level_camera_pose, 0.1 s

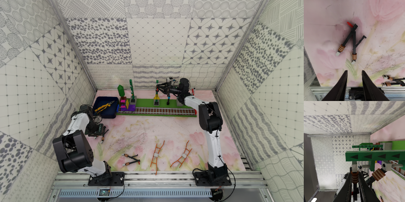R 46 644 679, -96 -1 28, -1 100 0, 15. L -350 791 375, 3 100 5, 100 -3 8, 33. Camera 878, 0 76 64, 100 0 0
R512661420404499528499600500015 L412698344503600505600497508033

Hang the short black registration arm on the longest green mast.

R511663420404500527499600498000
